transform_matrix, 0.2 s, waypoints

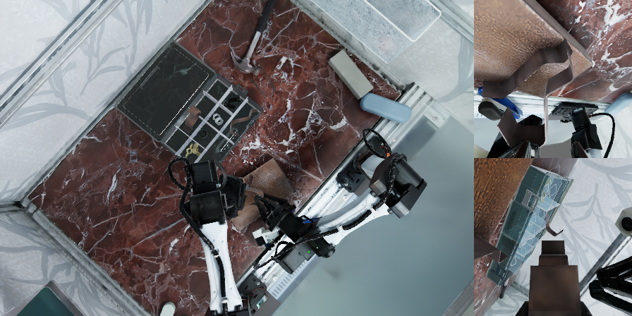R 184 8 148, 96 1 -29, 26 46 85, 29. L 239 24 184, -26 -44 -86, 54 -80 24, 29. Camera 265 17 1157, 5 -5 -100, -74 -67 0
right matrix: -0.143 0.255 0.956 0.184 0.885 0.465 0.008 0.008 -0.442 0.848 -0.293 0.148; gripper: 0.029
left matrix: 0.799 0.543 -0.259 0.239 0.405 -0.804 -0.436 0.024 -0.445 0.244 -0.862 0.184; gripper: 0.029

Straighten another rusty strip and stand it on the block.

right matrix: -0.141 0.255 0.957 0.184 0.885 0.465 0.007 0.007 -0.443 0.848 -0.291 0.148; gripper: 0.000
left matrix: 0.800 0.542 -0.258 0.238 0.400 -0.802 -0.444 0.023 -0.447 0.252 -0.858 0.179; gripper: 0.030
